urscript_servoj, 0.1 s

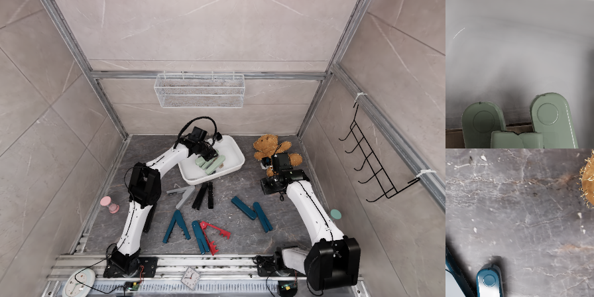R joints 7 72 59 -53 -3 -8, 286 -265 150, 39 11 -92, 26 -96 0, 30. L joints -27 136 118 -34 17 22, 515 -21 100, 39 -53 -75, -82 -57 -1, 27. Camera -114 -56 884, 65 -1 -76, -1 -100 1
servoj([0.1226, 1.2642, 1.0301, -0.9258, -0.0565, -0.1479]) # right
rq_move(173) # right
servoj([-0.4751, 2.3689, 2.0586, -0.5977, 0.3020, 0.3853]) # left
rq_move(179) # left

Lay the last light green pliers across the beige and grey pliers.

servoj([-0.4244, 2.4992, 2.2314, -0.5634, 0.2773, 0.3117]) # left
rq_move(211) # left
